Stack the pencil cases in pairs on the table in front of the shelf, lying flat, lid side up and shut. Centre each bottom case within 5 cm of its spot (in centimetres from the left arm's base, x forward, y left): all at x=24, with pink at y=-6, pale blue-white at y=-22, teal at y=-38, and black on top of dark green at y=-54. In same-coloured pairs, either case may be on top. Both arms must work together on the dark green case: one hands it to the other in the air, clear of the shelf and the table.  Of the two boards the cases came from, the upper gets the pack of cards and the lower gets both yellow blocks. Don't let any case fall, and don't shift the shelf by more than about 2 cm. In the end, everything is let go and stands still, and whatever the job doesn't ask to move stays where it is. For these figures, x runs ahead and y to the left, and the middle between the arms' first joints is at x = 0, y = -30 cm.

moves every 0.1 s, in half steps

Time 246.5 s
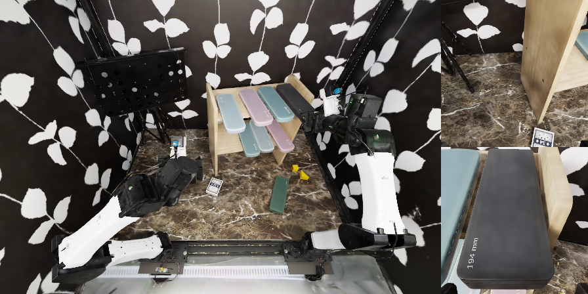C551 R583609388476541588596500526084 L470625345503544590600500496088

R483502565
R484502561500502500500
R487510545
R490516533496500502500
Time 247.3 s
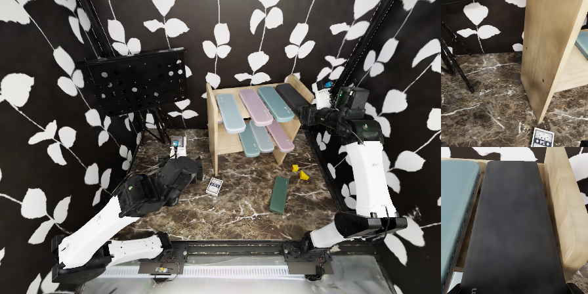C551 R580609395475540588596500528069 L470625345503544590600500496088

R501512514498504500460
R502504504494504502490
R504498494490504501490
R505484480492506501490
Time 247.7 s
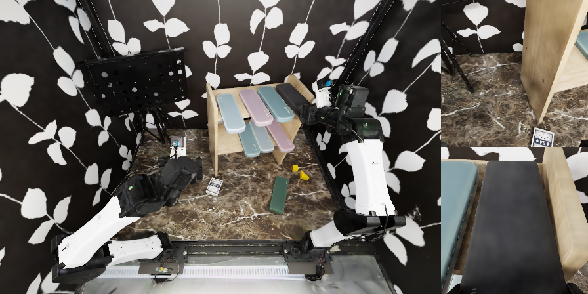C551 R580608396475542587596501527069 L470625345503544590600500496088

R506472466496508500490
R505464452500510500490
R504460442502512500490
R503460424504516502490
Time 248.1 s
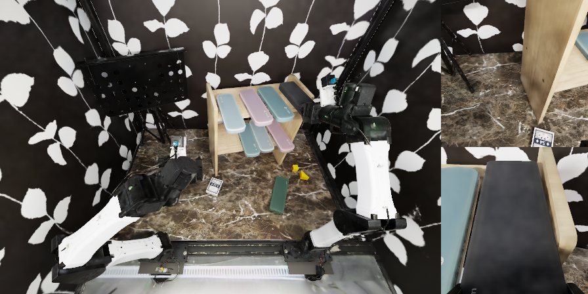C551 R580604391479542588597501523069 L470625345503544590600500496088

R503458404506518502490
R508458380506524502490
R515470369506528500490
R527494364502536502490
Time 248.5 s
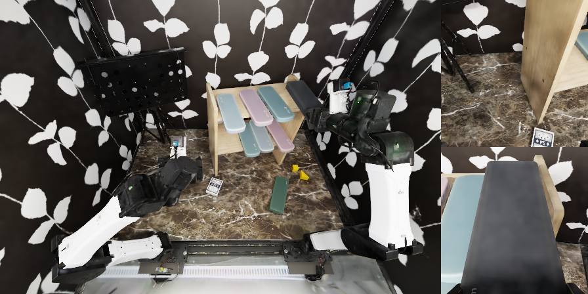C551 R579595372485536592599501515069 L470625345503544590600500496088

R539514364500544502490
R552544383498552504490
R563564400498556504490
R569600431496560506490
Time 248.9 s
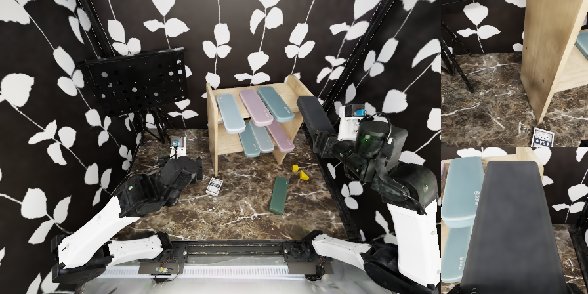C551 R581601352498535594600504501069 L470625345503544590600500496088

R565618452495560508490
R558636470495560508490
R546642479499556508490
R533648482501550508490
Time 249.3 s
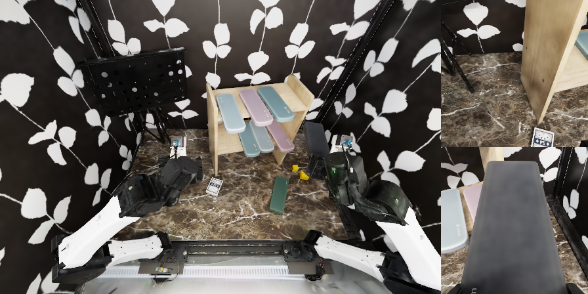C551 R585625346517541590598506479069 L470625345503544590600500496088

R527648480505546508490
R519644483509540509490
R511644487512536507490
R503636490512530507490
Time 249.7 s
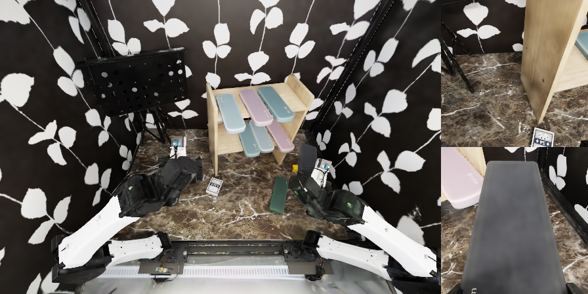C551 R585653344529545585593507465069 L470625345503544590600500496088

R494624496514524507490
R484618501515518509490
R474620504515514509490
R459624507515508509490
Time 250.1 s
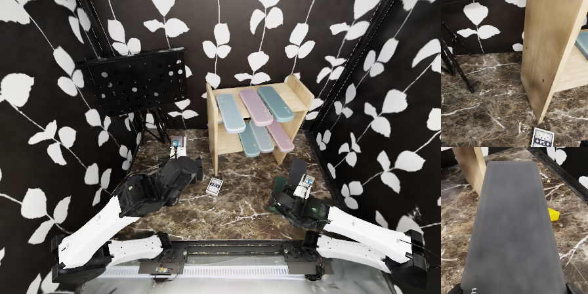C551 R580677344532546583591510459069 L470625345503544590600500496088

R451628509516504507490
R452626503514498503490
R456620499514496501490
R476590494509494493490
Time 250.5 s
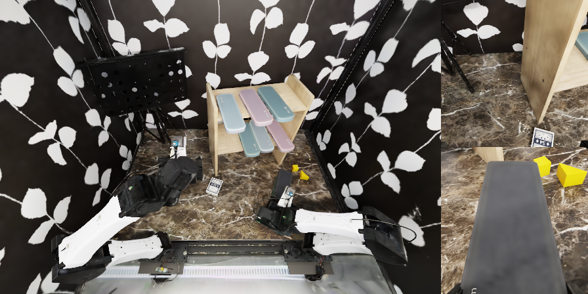C551 R572701343531547583592507462069 L470625345503544590600500496088

R495566492505494484490
R506528494507496486490
R512508497507498486490
R514500497505500490490
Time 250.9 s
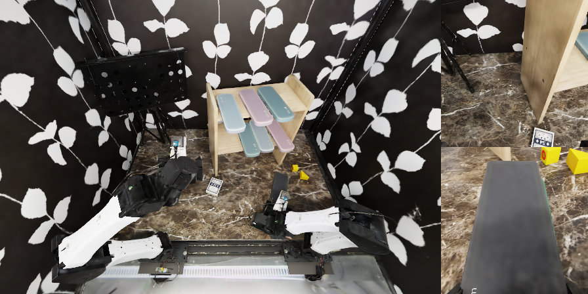C551 R570707343530545584593507463069 L470625345503544590600500496088

R516498495503500488490
R518500495501498486490
R521498493501498484490
R520498495501498484490
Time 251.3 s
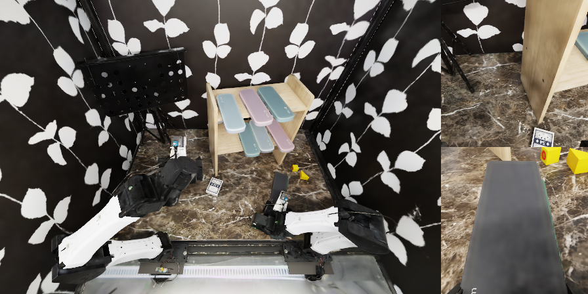C551 R570707342530544585593506464069 L470625345503544590600500496088

R516498497501500486490
R512496499501500490490
R508494501501500492490
R504494500
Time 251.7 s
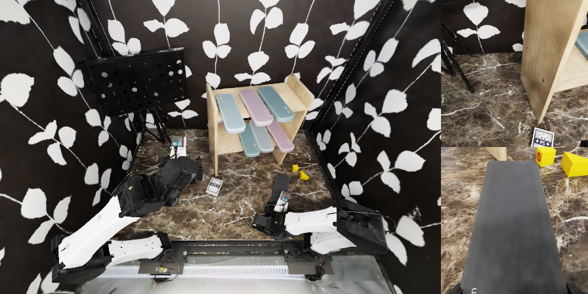C551 R572708342532543584593501464069 L470625345503544590600500496088

R502494502
R500496502
hold
hold
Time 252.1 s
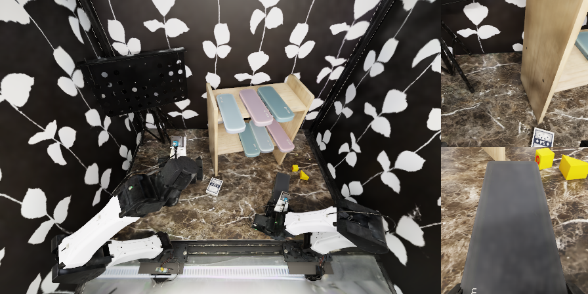C551 R572707342533542585593500464069 L470625345503544590600500496088

hold
hold
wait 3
R498506498504502504490
R498510496508506507490
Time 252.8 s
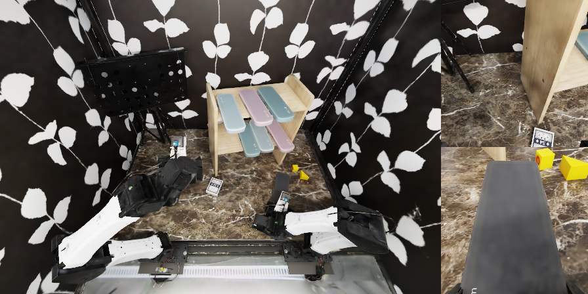C551 R572707342533542585593501463069 L470625345503544590600500496088

R496516496508506505490
R494520494506504500490
R494514496502502500490
R492510497500500500490
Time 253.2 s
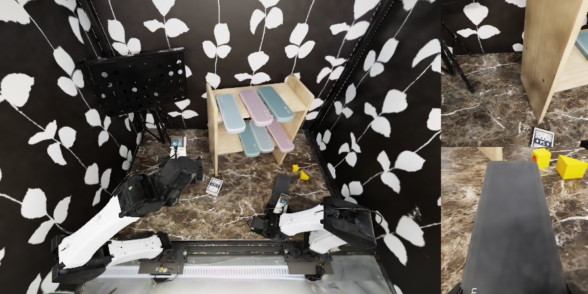C551 R572709341535539585593500462069 L470625345503544590600500496088

R494510498498500502516
R494510498498500502516
R494510498498500502515
R494508498
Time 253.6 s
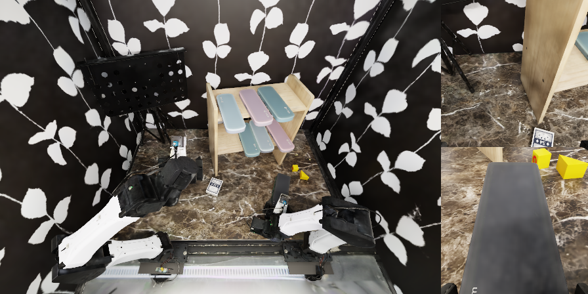C551 R572710341535539585593500462084 L470625345503544590600500496088

R494508498
R494508498
R504480494491498491500
R515450493485496479500
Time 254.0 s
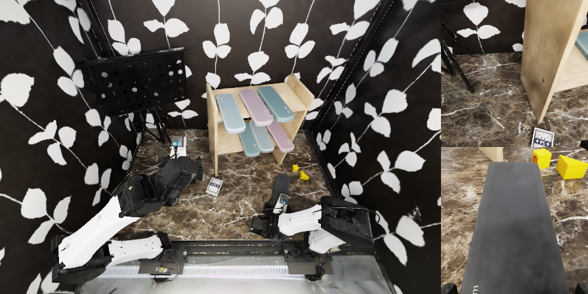C551 R572708341535539585593499463084 L470625345503544590600500496088

R510414503481490481500
R505394510475486482500
R494378524471480486500
R486372533467474488500
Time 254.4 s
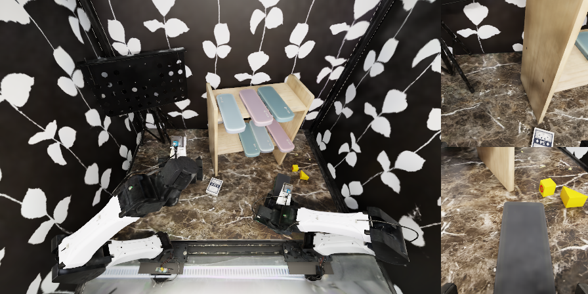C551 R570688345529543586595501467084 L470625345503544590600500496088

R477368539467466488500
R473366538467460490500
R469366538471452490500
R467362540474446492500
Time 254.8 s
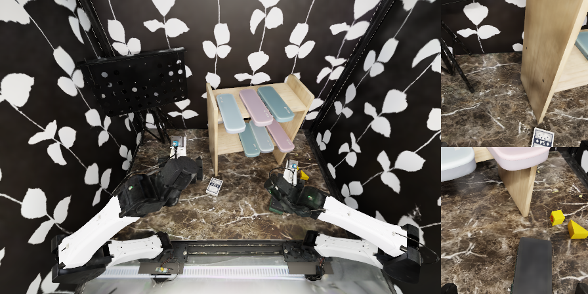C551 R567663353519551584598499479084 L470625345503544590600500496088

R467360538482442493500
R465356538486438495500
R461356539494436496500
R459354539500434498500
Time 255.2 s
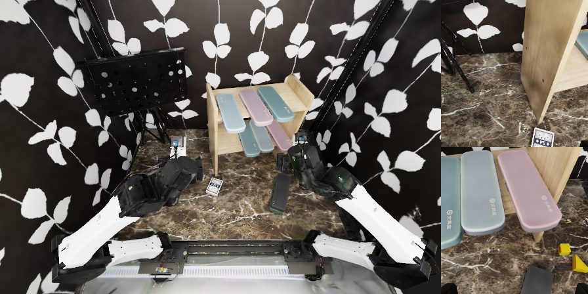C551 R566636361501553585600499499084 L470625345503544590600500496088

R461354539508436501500
R461348537516440503500
R472372532520454505505
R480394529520468507505
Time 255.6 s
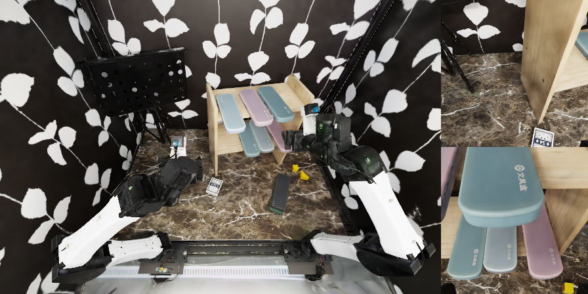C551 R566613369485545588599500517087 L470625345503544590600500496088

R483440513512478505500
R482466505508482505500
R482486499506484502500
R484486499506486502500
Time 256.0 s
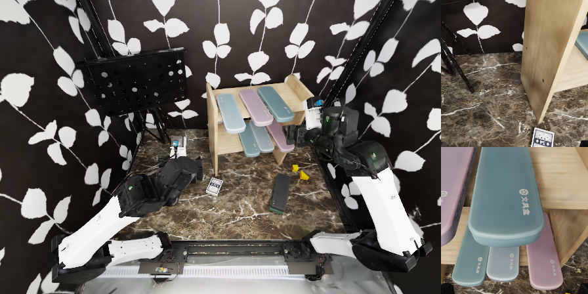C551 R565609370481544588598500521088 L470625345503544590600500496088

R486484501506490504500
R488484501506490504500
R490484501506492504500
R494484502506494504500
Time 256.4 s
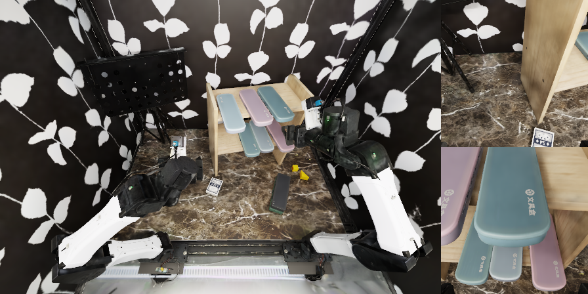C551 R564609370478544587597500524088 L470625345503544590600500496088

R494484502506496504500
R498486500506500502500
R500490500
R502492498
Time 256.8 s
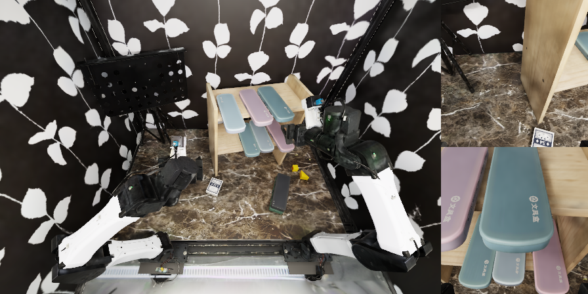C551 R563608370476542588597501526088 L470625345503544590600500496088

R502496498
R502498498
R504498498
R504498498
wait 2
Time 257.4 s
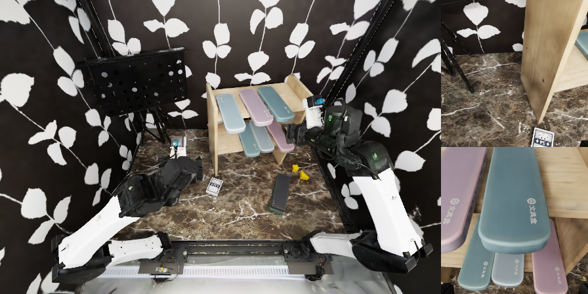C551 R564607370477541588597501525088 L470625345503544590600500496088

hold
hold
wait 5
R490502523502496502500
R483502549504492502500
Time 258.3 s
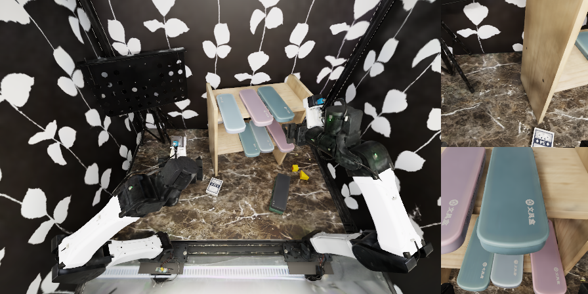C551 R564606371477540589597501525088 L470625345503544590600500496088

R479506569504494502500
R476512581
R477510577500496500500
R481502571
